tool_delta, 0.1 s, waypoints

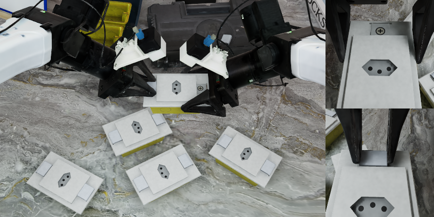R 52 606 429, -84 54 0, 1 2 100, 77. L -21 593 429, 78 62 -1, -1 -1 -100, 26. Camera 746, 1 84 54, 100 -1 0

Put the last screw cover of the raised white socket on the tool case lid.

R500500500501501499459 L499500500500500501474
